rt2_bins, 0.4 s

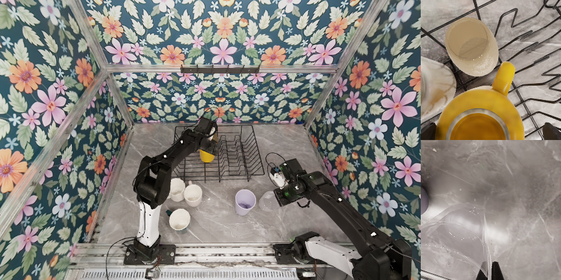R 192 -237 120, 18 10 -98, 35 -94 -3, 4. L 467 69 132, 49 -24 -84, -45 -89 -1, 95. Camera -122 65 899, 63 -1 -77, 0 -100 0

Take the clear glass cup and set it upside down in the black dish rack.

0 152 141 179 138 46 167 255 129 128 177 125 128 130 3
